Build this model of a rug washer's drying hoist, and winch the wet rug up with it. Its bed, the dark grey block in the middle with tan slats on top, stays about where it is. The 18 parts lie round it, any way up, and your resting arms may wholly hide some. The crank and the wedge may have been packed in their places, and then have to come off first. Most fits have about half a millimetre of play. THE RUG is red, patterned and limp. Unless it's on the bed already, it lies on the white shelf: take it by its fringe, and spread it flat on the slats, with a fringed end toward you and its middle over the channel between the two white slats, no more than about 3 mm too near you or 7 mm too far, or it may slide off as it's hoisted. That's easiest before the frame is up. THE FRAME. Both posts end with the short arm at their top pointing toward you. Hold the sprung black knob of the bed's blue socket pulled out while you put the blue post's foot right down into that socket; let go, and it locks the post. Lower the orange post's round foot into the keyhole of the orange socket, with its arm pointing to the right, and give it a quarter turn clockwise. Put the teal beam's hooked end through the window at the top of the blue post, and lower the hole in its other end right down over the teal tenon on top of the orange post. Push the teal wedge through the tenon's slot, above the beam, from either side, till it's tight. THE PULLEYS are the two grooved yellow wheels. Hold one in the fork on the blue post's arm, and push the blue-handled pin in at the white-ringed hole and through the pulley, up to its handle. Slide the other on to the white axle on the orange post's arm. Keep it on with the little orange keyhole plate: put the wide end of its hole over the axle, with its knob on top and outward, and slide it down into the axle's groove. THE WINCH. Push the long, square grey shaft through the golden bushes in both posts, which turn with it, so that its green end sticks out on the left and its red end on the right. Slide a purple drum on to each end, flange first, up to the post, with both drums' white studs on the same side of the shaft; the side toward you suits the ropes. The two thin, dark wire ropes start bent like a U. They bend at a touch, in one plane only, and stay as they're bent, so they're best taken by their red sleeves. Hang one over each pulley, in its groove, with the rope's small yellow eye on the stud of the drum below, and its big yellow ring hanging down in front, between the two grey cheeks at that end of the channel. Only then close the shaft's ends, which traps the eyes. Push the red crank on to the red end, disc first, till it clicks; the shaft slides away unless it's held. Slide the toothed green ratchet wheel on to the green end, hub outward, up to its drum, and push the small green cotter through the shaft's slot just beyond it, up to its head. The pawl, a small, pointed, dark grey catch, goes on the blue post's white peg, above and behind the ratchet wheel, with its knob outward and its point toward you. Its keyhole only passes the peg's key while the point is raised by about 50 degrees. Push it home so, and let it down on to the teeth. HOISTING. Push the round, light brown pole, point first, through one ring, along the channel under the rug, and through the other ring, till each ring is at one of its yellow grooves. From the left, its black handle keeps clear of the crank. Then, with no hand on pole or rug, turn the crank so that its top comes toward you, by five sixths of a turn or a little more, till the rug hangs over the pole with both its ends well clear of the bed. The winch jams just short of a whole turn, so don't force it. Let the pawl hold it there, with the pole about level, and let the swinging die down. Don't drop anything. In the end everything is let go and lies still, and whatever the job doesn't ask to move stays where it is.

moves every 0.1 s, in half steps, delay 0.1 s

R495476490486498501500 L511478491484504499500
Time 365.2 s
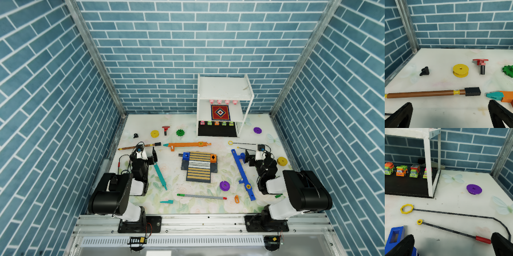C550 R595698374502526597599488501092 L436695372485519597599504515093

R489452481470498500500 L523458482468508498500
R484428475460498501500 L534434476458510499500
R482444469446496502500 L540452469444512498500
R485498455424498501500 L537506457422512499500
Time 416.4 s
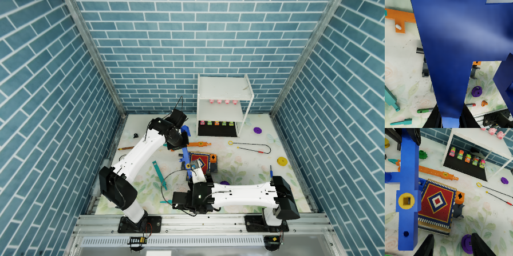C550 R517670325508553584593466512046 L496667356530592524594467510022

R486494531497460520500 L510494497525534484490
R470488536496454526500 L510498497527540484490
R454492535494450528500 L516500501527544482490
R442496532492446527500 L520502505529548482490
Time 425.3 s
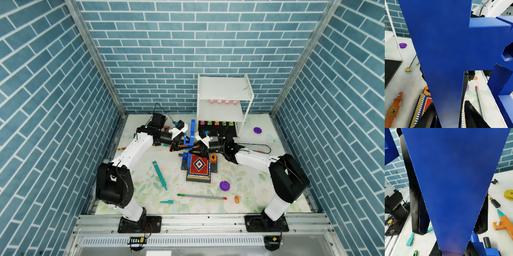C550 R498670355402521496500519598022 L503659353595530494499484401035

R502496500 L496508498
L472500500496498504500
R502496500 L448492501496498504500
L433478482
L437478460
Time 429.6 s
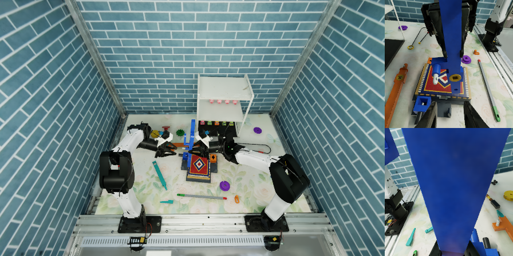C550 R497669355402520497500517599022 L482678353592538493497490401033

R471536578521512489490 L477604550513508517500
R473554580519514485490 L477604552513508517500
R477558576517516483490 L477592552515506515500
R484548561511514485490 L481570543515506513500
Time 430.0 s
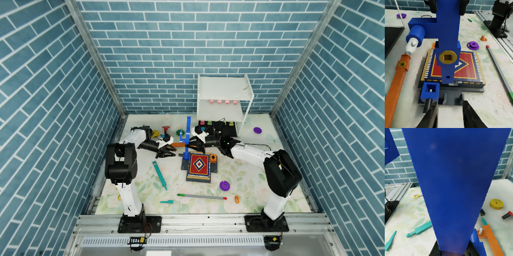C550 R493669365403522502503504600022 L480692359590542492494493400031

R493538541507510489490 L482560537513506513500
R498532526501508492490 L484554535511506511500
R499530520498506494490 L484554533509504511500
R499530520496506494490 L484556527507504512500
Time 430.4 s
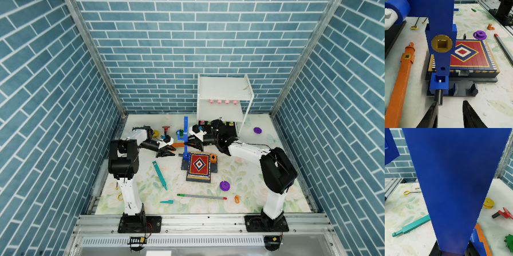C550 R492670369403525506506498600022 L478699364589545492493498400031

R499530518496506494490 L486550523505504510500
R499530518496506494490 L487544521505504510500
R499526516496506494490 L489540521505502510500
R501516512498504496490 L489538519503502510500
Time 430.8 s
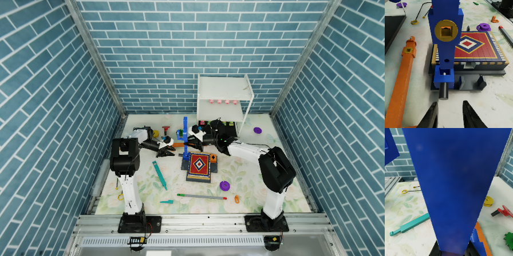C550 R492673370404527507507499600022 L477703366588547493492500400031

R500504506 L489540519503502508500
R500496502 L489542517501502508500
R500496500 L489536513501502508500
L491528511501502508500
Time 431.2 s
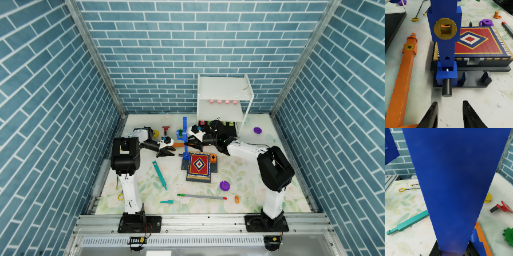C550 R492675371404528508509500600022 L477706368588547493491501400031

L491524511501502508500
L491524511501502508500
L493524509501502508500
L492522507
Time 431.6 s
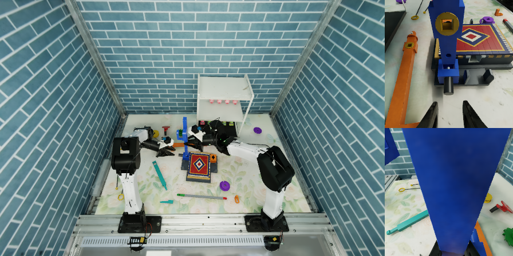C550 R492675371404528508509500600022 L476707369587549493491502400031

L496514502
L498506502
hold
hold
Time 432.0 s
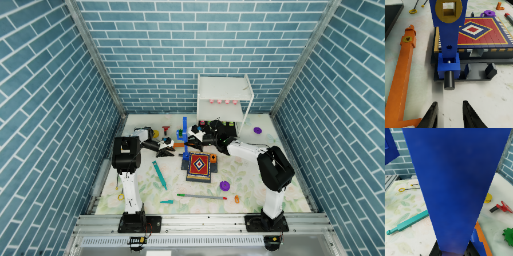C550 R492675371404528508509500600022 L475709369586551492490501400031

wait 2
L514506499
L526512498
L534516496
L535518490
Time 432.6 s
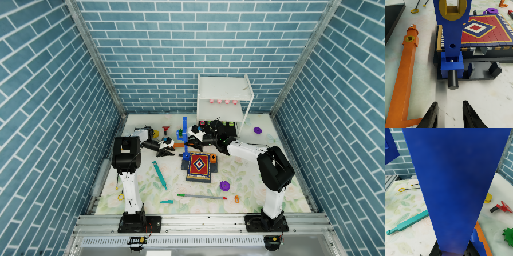C550 R492675371404528508509500600022 L476710370586551494491503401031

L533514490
L528510494496498496500
L524506494496496496500
L524506492496498496500
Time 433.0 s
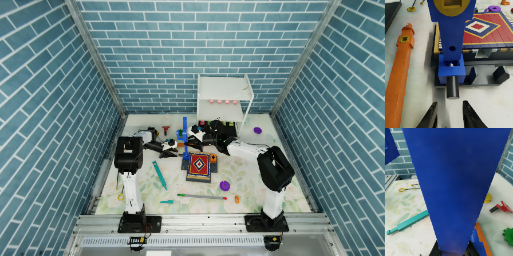C550 R492675371404528508509500600022 L480713370585552493490503401031

L525506490496498496500
L526502492496498496500
L519500491496498494500
L515496491496498494500
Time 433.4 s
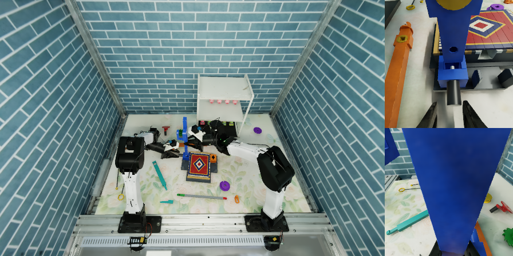C550 R492675371404528508509500600022 L482715370585552493490503401031

L511494491496498494500
L511492489496500494500
L511492489496500494500
L511492489496500494500
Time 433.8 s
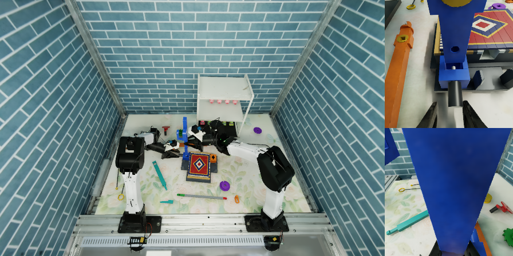C550 R492675371404528508508500600022 L482715370585552494491503400031

L509492489496500496500
L508490493
L504490500
L502490502
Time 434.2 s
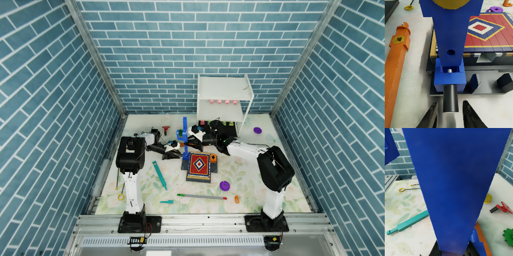C550 R492674371404528508508500600022 L483716368586551492491501400031

L500492502
L500492502
L500492502
L500494500
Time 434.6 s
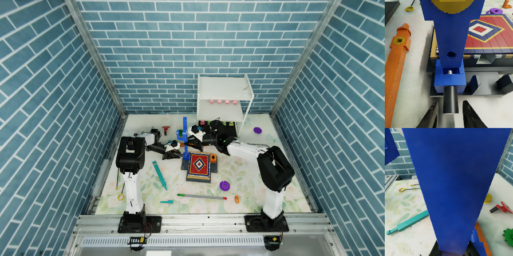C550 R492674371404528508508500600022 L484715368586550493491501400031

hold
hold
hold
hold
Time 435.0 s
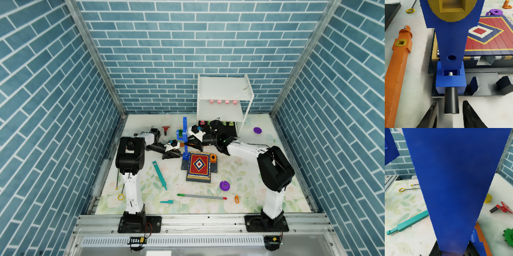C550 R492674371404528508508500600022 L484714369586550493491502400031

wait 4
L498502500500500500469
L498502500500500500469
L500502502500500500485
L500502502500500500485
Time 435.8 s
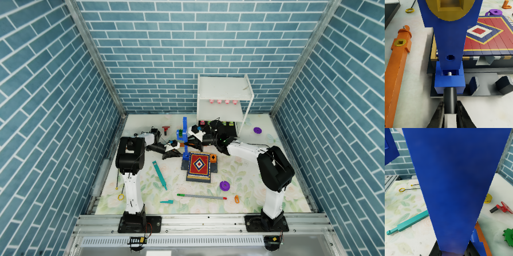C550 R492674371404528508508500600022 L484714368586550493491501400016

L498500502500500500485
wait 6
L494502502
L488502503
L486502503
L484502501
L478502501
L476502502
L480502501
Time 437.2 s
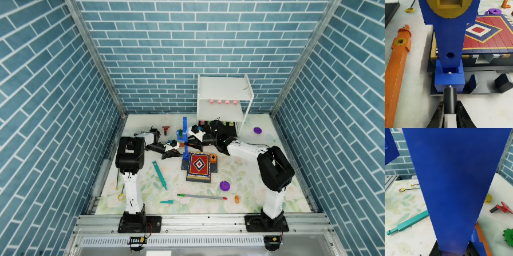C550 R492674371404528508508500600022 L483714368586550492490501400016

L486502501
L488502501
L490502501
L490502501
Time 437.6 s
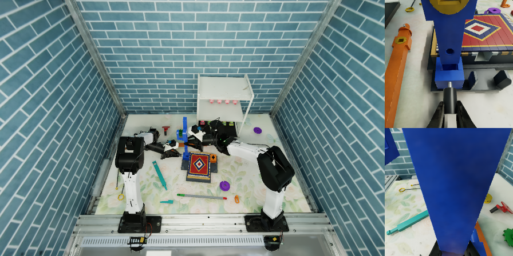C550 R492674371404528508508500600022 L481714369586550492490501400016

L494502500
L494502500
L494502500
L496502500
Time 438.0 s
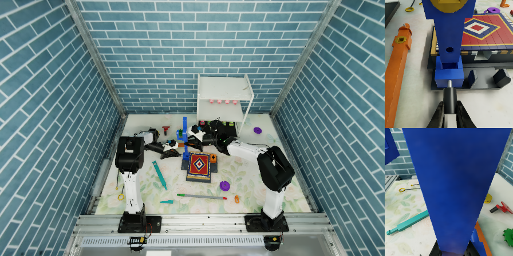C550 R492674371404528508508500600022 L481714369586550492490501401016

R500506500 L494502500
R500512500 L494502500
R500518500 L494502500
R500522500 L496502500
R502524500 L496502500
R502528498 L494502500
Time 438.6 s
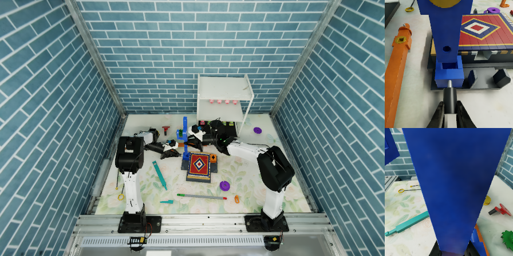C550 R492673371404526509508498600022 L481714369586550492490501401016

R502530498 L494502500
R502530498496500496490 L496502500
R502530498496500496490 L496502500
R502530498496500496490 L494502500
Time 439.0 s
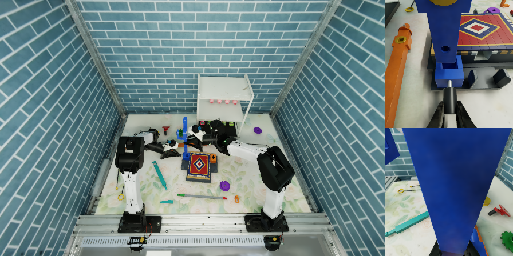C550 R492673371404526509508497600022 L481714369586550492490501401016

R502528498496500496490 L494502500
R500522500 L496502500
R500516502 L496502500
R500510502 L494502500
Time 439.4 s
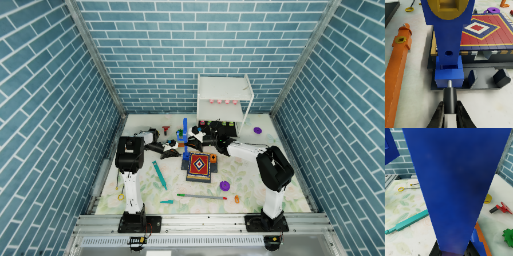C550 R492676371404527508508498600022 L481714369586550492490501401016

R500504500 L496502500
L494502500
L494502500
R500508500 L496502500
R502514498 L496502500
R502512498 L494502500
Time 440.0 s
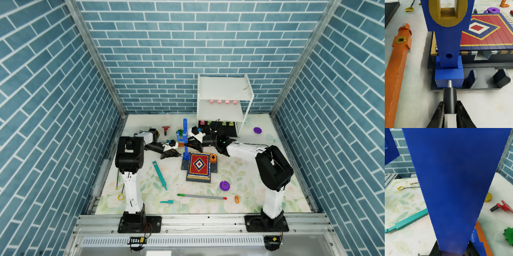C550 R492677371404528508508499600022 L481714369586550492490501401016

R500514500 L494502500
R500512502 L494502500
R498512500 L496502500
R500514500 L496502500
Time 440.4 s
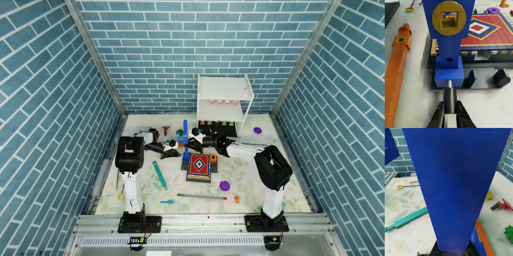C550 R492679371404528508508499600022 L481714369586550492490501401016

R498514500 L494502500
R498512500 L494502500
R498512500 L496502500
R500514500 L496502500
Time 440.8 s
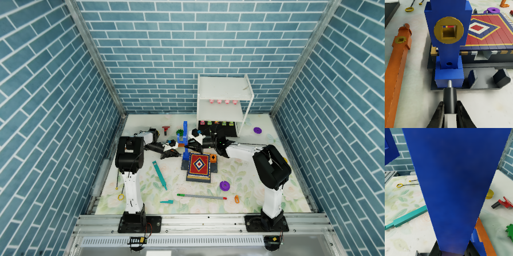C550 R492681371404528508508499600022 L481714369586550492490501401016

R500510498 L494502500
R498512498 L494502500
R498514500 L496502500
R498512500 L496502500
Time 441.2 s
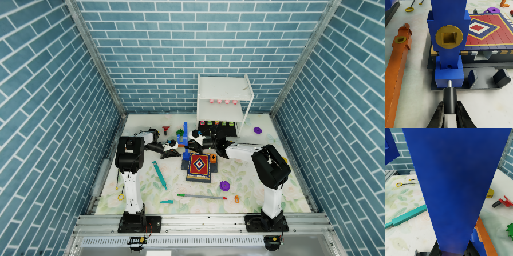C550 R492683371404528508508499600022 L481714369586550492490501401016

R500514500 L494502500
R500514500 L496502500
R500510500 L494502500
R498508500 L494502500
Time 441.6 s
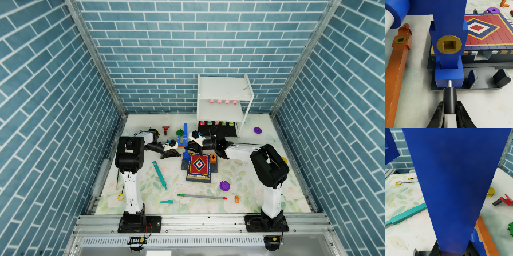C550 R492685371404528508508499600022 L481714369586550492490501401016

L494502500
L496502500
L496502500
L496502500
L494502500
L494502500
L496502500
L494502500
L494502500
L496502500
L496502500
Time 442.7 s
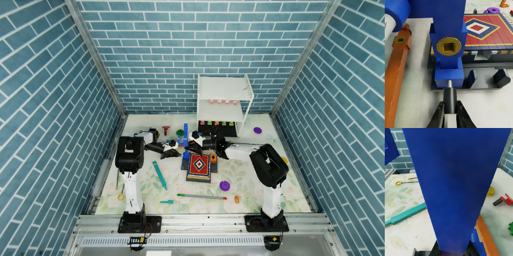C550 R492685371404527508508499600022 L481714369586550492490501401016

L500504500
L508504499
L514506499
L522506499
L520506499500498500516
L516506499500498500516
L510506499500498500513
L510504497
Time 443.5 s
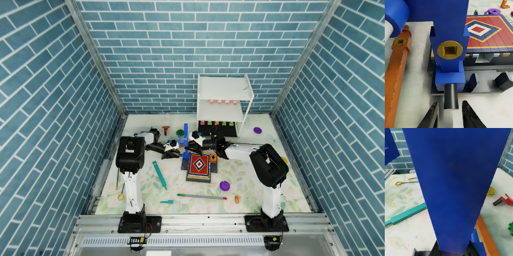C550 R492685371404527508508499600022 L483714369586550492490502401030

L510504495
L510504495
L494494498
L478482501
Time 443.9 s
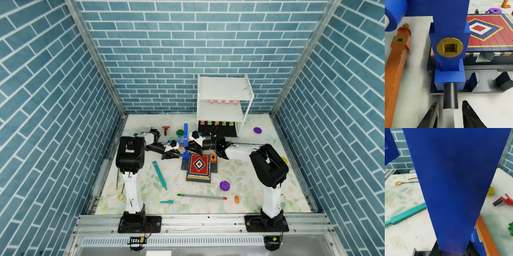C550 R492685371404527508508499600022 L483715368586550492491501400030

L466472502
L456466505
L466472504
L484482497
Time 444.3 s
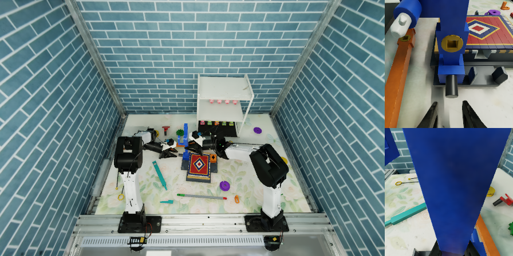C550 R492685371404527508508499600022 L478713370587549494492501400030

L497492490
L499494492
L500494496
L500496498
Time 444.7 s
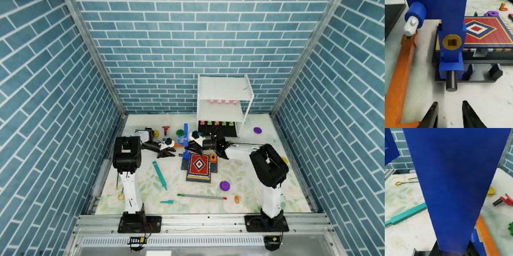C550 R492685371404527508508499600022 L476711369587549493492500400030

L500496500
hold
hold
hold
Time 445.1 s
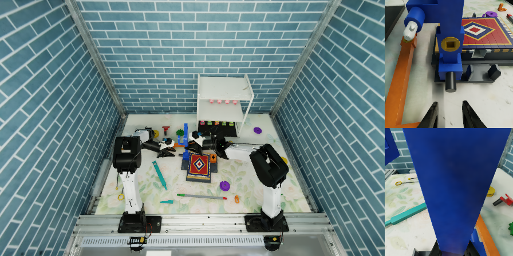C550 R492685371404527508508499600022 L476711369587549493491501400030

hold
hold
R502500500 L513488511501498508507
R504498498 L526474522501496514507
R504498498500502498516 L537478548503492520500
